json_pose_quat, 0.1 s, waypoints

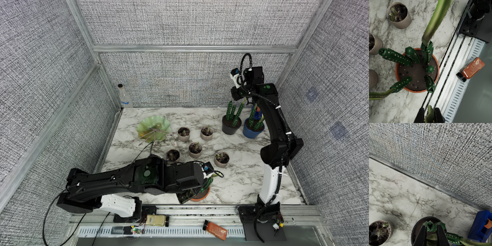R 542 -205 337, 76 19 -63, 38 -90 19, 11. L 52 37 285, 22 -45 -86, -91 -41 -2, 11. Camera -134 70 876, 64 0 -77, 0 -100 1
{"right": {"position": [0.542, -0.205, 0.337], "rotation": [0.001, -0.875, -0.218, -0.432], "gripper": 0.011}, "left": {"position": [0.052, 0.037, 0.285], "rotation": [0.136, 0.809, -0.526, 0.224], "gripper": 0.011}}

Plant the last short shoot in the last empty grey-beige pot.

{"right": {"position": [0.536, -0.207, 0.346], "rotation": [0.002, -0.871, -0.216, -0.441], "gripper": 0.006}, "left": {"position": [0.051, 0.041, 0.294], "rotation": [0.143, 0.805, -0.528, 0.229], "gripper": 0.008}}
